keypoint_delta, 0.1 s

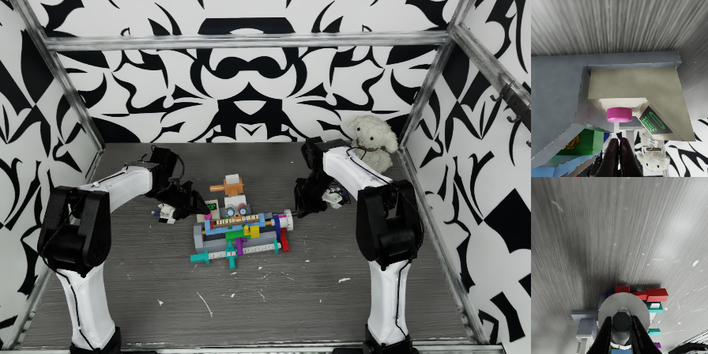R 100 770 511, -27 96 -6, 16 -1 -99, 16. L -180 786 526, 63 77 8, -11 0 99, 0. Camera 861, 0 77 64, 100 0 0

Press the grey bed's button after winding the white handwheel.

R500502504499500494498500503 L500500500500500500500500500
